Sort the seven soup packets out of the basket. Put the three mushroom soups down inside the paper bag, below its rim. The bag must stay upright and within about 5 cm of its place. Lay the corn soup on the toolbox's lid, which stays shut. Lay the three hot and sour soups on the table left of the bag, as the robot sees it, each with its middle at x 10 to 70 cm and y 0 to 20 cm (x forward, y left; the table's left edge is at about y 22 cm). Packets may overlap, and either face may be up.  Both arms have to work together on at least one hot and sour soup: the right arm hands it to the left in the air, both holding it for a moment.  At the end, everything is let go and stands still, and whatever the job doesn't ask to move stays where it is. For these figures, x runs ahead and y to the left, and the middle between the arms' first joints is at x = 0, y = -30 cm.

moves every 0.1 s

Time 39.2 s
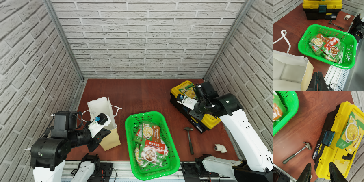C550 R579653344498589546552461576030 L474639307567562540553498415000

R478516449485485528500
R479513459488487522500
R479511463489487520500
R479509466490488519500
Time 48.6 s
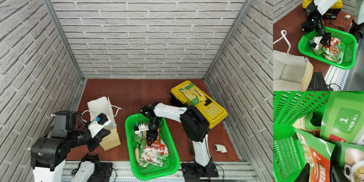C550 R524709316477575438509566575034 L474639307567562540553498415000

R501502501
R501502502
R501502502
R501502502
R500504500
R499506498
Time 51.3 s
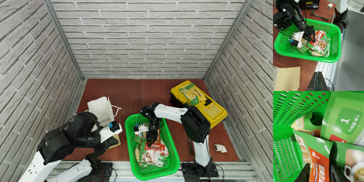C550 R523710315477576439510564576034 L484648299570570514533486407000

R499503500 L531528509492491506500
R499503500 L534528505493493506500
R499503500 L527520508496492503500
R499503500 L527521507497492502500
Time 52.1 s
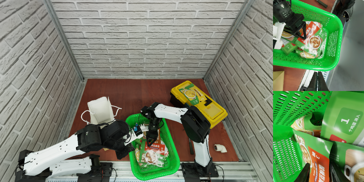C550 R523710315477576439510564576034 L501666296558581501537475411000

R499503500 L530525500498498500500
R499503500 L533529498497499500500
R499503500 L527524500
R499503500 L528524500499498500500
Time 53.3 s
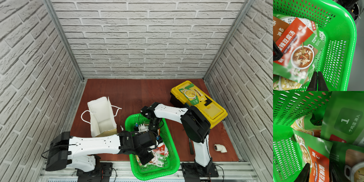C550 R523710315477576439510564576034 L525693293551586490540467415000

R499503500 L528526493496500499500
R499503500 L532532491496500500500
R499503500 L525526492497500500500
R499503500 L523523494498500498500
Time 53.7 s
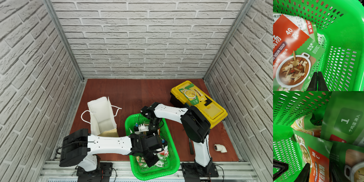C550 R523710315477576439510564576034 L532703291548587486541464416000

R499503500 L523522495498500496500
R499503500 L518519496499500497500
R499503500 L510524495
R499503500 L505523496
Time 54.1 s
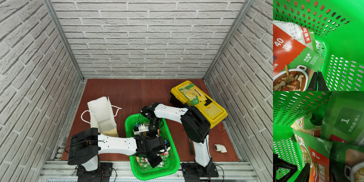C550 R523710315477576439510564576034 L537709291550585485540462417000

R499503500 L502521496
R499503500 L501521496
R499503500 L501518497
R499503500 L500518497
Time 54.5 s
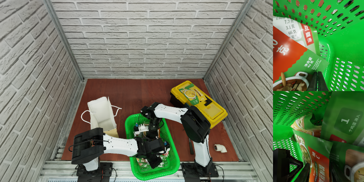C550 R523710315477576439510564576034 L537714290550585485540461417000

R499503500 L499519496
R499503500 L499516497
R499503500 L499512497
R499503500 L496511497
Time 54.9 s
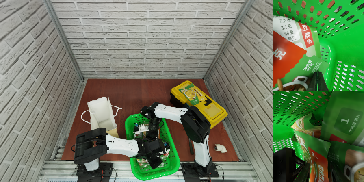C550 R523710315477576439510564576034 L538715290552584484539460417000

R499503497 L495511497
R498503495 L494511497
R498502495 L494510498501500503500
R498502492 L493510499501500503500
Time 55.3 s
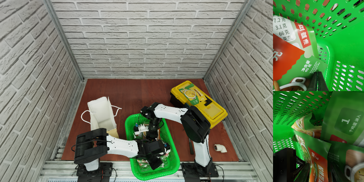C550 R523710315477576439510564576034 L539716289553583484538460417000

R497502489 L493509500500499504500
R498502489 L493508501500499504500
R499502492 L493508501500499504500
R501502497 L493508501500500504500
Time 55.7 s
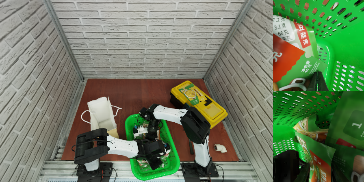C550 R522710313478576439508564577034 L539716289554583484538459417000

R502501498 L493507501500500504500
R502501498 L493507501500500504500
R501501498 L493507501500499504500
R501501498 L493507501500499504500
R501501498 L493507501500499504500
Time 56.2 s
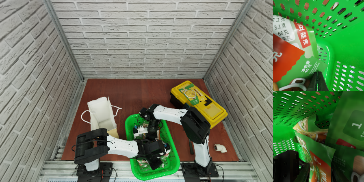C550 R522710313478576439509564577034 L539716289554583484538459417000

R502501498 L493507501500500504500
R501501498 L493507501500500504500
L493507501500500504500
L493507501500499504500
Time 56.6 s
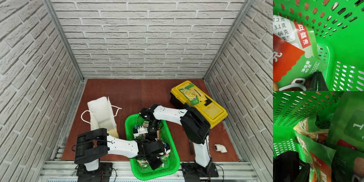C550 R522710312477576439509564576034 L539716289554583484538459417000

L493507501500499504500
L493507501500499504500
R501502502500500500494 L496502501500500502500
R502503505500500500494 L499497501500500500500
R502501504500500500488 L497484499
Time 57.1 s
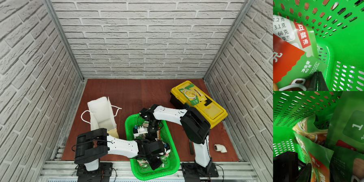C550 R522711313477576439509564576027 L539716289554583484538459417000

R502499503500500500488 L495470498
R502497502499500500488 L488461497505500501500
R502494501498500499489 L485452498510501500500
R503484499498500500490 L490449500518502497500
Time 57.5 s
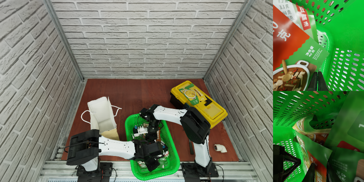C550 R522711312477576439509564576018 L533713287547587486540464416000

R503476498499500500491 L494451504523502496500
R503463498502500501492 L492454508526502496500
R502449497504500502492 L489453511528502496500
R501437499506502504493 L486446514529502494500
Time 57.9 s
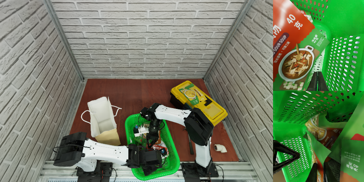C550 R523702309477574437509566574008 L527704286545589506536488407000

R499430502508505506495 L484439516530503493500
R499429505508508507495 L478431519527502492500
R500426503506509507500 L471425521523502491500
R503437499503508505500 L469429522514501491500
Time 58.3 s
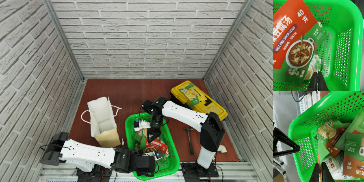C550 R522685312469579447509558581003 L519689289549584525532510406000

R504450497500506503500 L470436520506500492500
R506461495499505502500 L471445517501501494500
R505469496498504502504 L479458513499501495500
R504474496499503502500 L478459511497502494500
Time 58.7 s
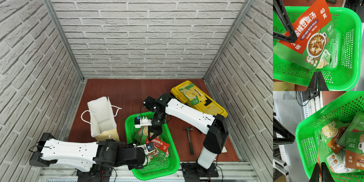C550 R522678311467579449511557581003 L510677294551582528533512406000

R503476497499502503500 L477457510496502493500
R502478497499502504500 L475450512495502491500
R502478498500502504500 L481454507496503491500
R501479498500502504500 L480456505496504490500
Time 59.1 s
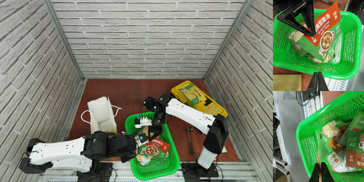C550 R522678311468579448512557581003 L503668299552581526535508407000

R501478497500502504500 L477458505497504490500
R501481497500501504500 L472453508498503489500
R501487497499501503500 L478456504499504489500
R500494498 L478456501499504487500
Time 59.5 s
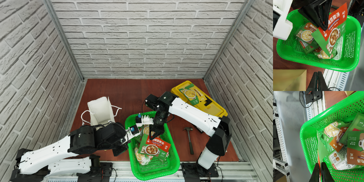C550 R523673310465579450511557582003 L495659304555580526538504408000

L475458499499503486500
R498501501 L470454501499502484500
R498501501 L477457496500504484500
R498502501 L479461492503504485500
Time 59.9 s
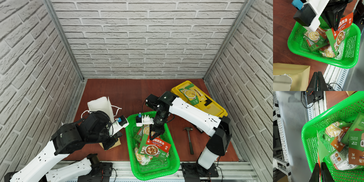C550 R523672310464578449511558581003 L485651308559575529546498411000

R498502501 L482466488505504486500
R499502501 L482469490505502487500
R499502501 L484468491507501487500
R499502501 L490469489508504488500
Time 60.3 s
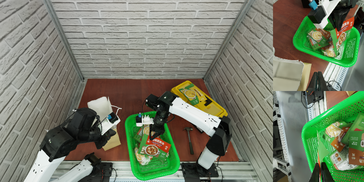C550 R523672310464578449511558581003 L478647309561572533552494415000

R499502501 L494471487508506489500
R499502501 L499474486508507491500
R499502501 L501476486509507492500
R499502501 L502477487510506493500
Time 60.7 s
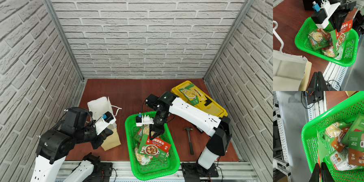C550 R523672310464578449511558581003 L476645309563570534553493415000

L499477490510503493500
L497475492511501492500
L497475492512501493500
L502477490511504493500
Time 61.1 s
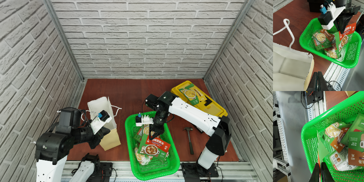C550 R523672310464578449511558581003 L472644310561568540558494419000

L507480488510507494500
L508482488509507495500
L507482491509505495500
L507482492509504495500
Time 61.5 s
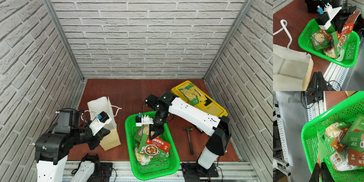C550 R523672310464578449511558581003 L473643309563567538556494417000

L506482493509504495500
L505484493508503496500
L504488496506503497500
L502494497503501498500
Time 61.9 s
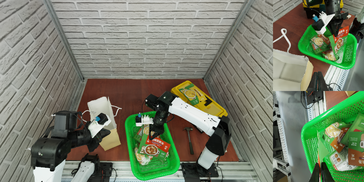C550 R523673310464578449511558581003 L474639307567562540553498415000

L501498501
hold
hold
L499500502
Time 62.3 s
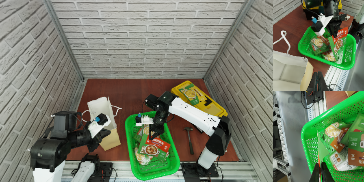C550 R523673310464578449511558581003 L474639307568561541552499415000

L499501502
hold
hold
R502497498501501503500 L505502500498503500514
R504493495503503506500 L510503498496506499510
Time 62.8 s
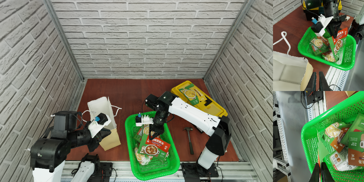C550 R522673311464578449511558581003 L475638306569561539550498414008

R508487491505506512500 L519504496492511498528
R511480486507509518500 L524506498488511497520
R511474485509510522500 L531508499486513497535
R508472486509510525500 L536510501485512498524
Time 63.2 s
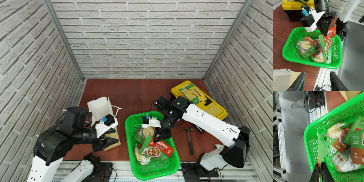C550 R528668306449575458509553584003 L484639302577561517532486406048

R505475489509510525500 L540511500485512498518
R504477491508510524500 L542510499486512498506
R500483495506508518500 L531507502490506498500
R499483497506507517500 L529507501491506497500
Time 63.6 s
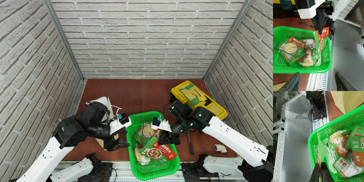C550 R531662302432566469507548588003 L495643301578562497519472406060

R498485498505506516500 L526506499492507496500
R501487497505506516500 L527508496492509496500
R500486497505505514500 L522505496494508496500
R500485498506505514500 L518506497494507497500
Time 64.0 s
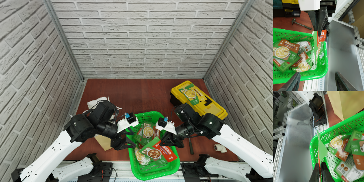C550 R532659300423559476507545589003 L502645301579559487512464407060

R500486498506505514500 L514507498495506497500
R501487497506504514500 L511507498495505497500
R500487497505504513500 L510507497496505497500
R498488499505503512500 L508505498496505498500
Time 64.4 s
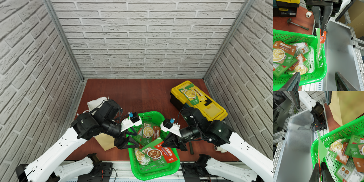C550 R534657298417552481507542590003 L505647301580557482508460409060

R498489500505503511500 L506504498497504499500
R499489500505503511500 L504503498498503499500
R500488499505503511500 L502502498
R499490500505502509500 L501502498
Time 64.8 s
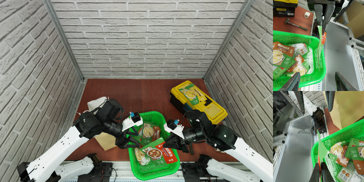C550 R535655297413547485507541591003 L506647301580556480506458409060

R497492501504501507500 L501503498
R496494503503501506500 L501503498
R496496503503500505500 L501502499
R496497503503500504500
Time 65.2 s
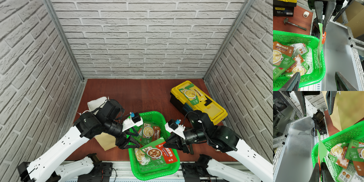C550 R535654297412545486507541591003 L507648301580556479506458410060

R496496502503500504500
R497496502503500504500
R498496501502500503500
R499497501
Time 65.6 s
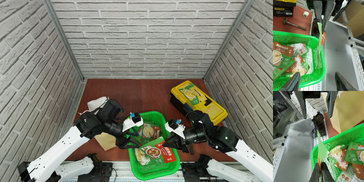C550 R534654298411543487506539592003 L507648301580556479505458409060

hold
hold
hold
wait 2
L506503498500500500495
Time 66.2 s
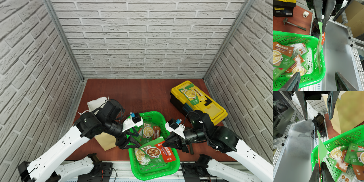C550 R534653298410542487505539592003 L507648300580556478504458409059

L512507497500500500495
L517510497500499500492
L517511501500496501494
L516508505501495501500
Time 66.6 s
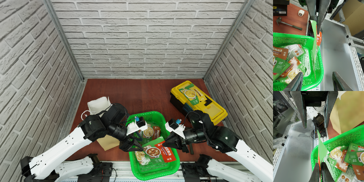C550 R534653298410542487505539592003 L511651297579555474500457410050

L512505507501494501500
L510505508501494501495
L509505507501495501495
L509506506501496501500
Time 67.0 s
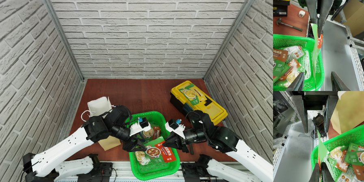C550 R534653298410542487505539592003 L515652297580555475501457410045

L509506505501496501500
L509507505501496501500
L506505506501496501500
L504503507501495501494
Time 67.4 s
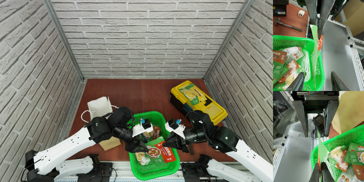C550 R534653298410542487505539592003 L517653296579555475501457410044

L502502507501495501494
L501502506501496501488
L500502505501496501488
L500502505501497501488
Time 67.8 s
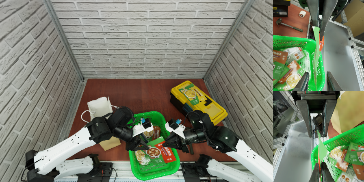C550 R534653298410542487505539592003 L517653297580555476503457410030

L500502504501497501488
L500500503501498500488
L500500502501499500488
L499500501500500500491
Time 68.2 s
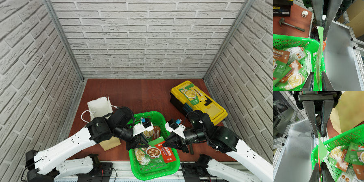C550 R534653298410542487505539592003 L517654298580556479505458409012

L499499500500500499493
L499499500500500499495
L499499500500500500495
hold
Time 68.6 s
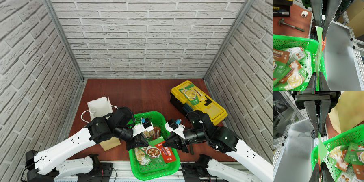C550 R534653298410543487505539592003 L517654298580556478505458409003

hold
hold
L500499499500500500504
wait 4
R500499499500500500523
R500499499500500500523
R500500500501500500515
